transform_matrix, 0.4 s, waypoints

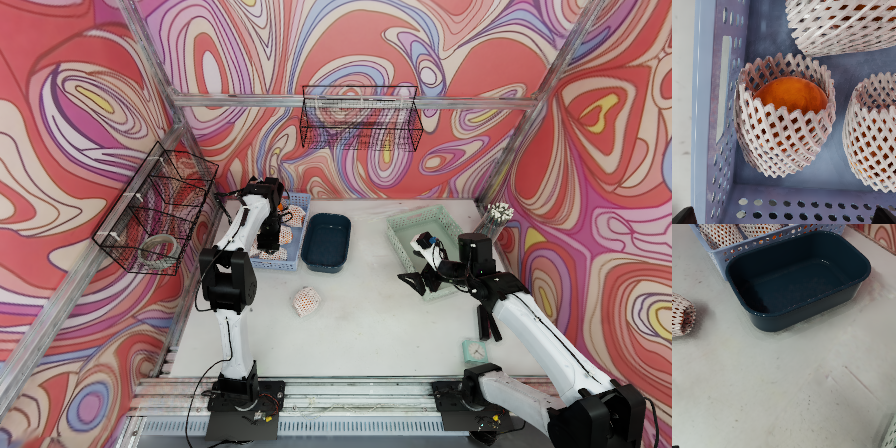R 284 -144 217, 50 69 -53, 80 -60 -2, 91. L 424 280 137, 10 13 -99, 99 5 11, 79. Camera -116 64 882, 64 0 -77, 0 -100 0
right matrix: 0.331 0.801 0.499 0.284 0.411 -0.598 0.688 -0.144 0.849 -0.022 -0.527 0.217; gripper: 0.091
left matrix: -0.066 0.993 0.097 0.424 0.989 0.052 0.135 0.280 0.129 0.105 -0.986 0.137; gripper: 0.079

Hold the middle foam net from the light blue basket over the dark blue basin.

right matrix: 0.331 0.802 0.498 0.284 0.411 -0.597 0.689 -0.144 0.849 -0.023 -0.527 0.217
left matrix: -0.327 0.901 0.287 0.513 0.936 0.265 0.233 0.271 0.133 0.344 -0.929 0.141; gripper: 0.081
